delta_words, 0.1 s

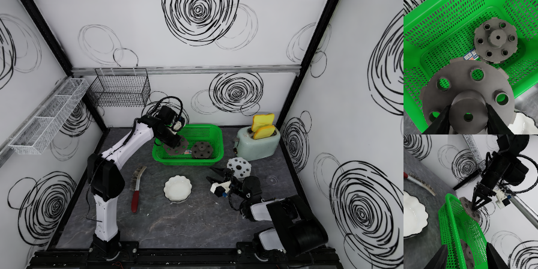R 33 699 408, -87 -5 50, 33 -80 49, 47. L -141 702 586, 24 90 35, 81 2 -59, 43. Camera 882, -1 74 67, 100 1 0

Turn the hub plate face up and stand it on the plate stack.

R left 42 down 7 near 10 tipaway 20 ccw 2 tipright 16 open 1 L right 3 up 29 near 78 cw 16 close 43
